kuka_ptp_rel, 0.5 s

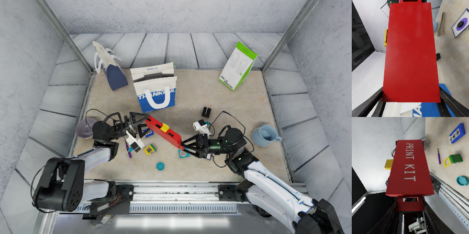R joints 34 58 25 25 -56 89, 163 -33 234, 2 100 -8, -11 -8 -99, 46. L joints -7 84 21 70 66 76, 279 120 210, 30 -95 5, -10 -9 -99, 82. Camera 0 0 850, 43 0 -90, 0 -100 0

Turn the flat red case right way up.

R: PTP_REL {A1 0.00, A2 -0.12, A3 0.18, A4 -0.28, A5 0.00, A6 0.00}
R: GRIP(0.0)
L: PTP_REL {A1 -0.02, A2 0.18, A3 -0.06, A4 0.58, A5 -0.07, A6 -0.41}
L: GRIP(91.4)
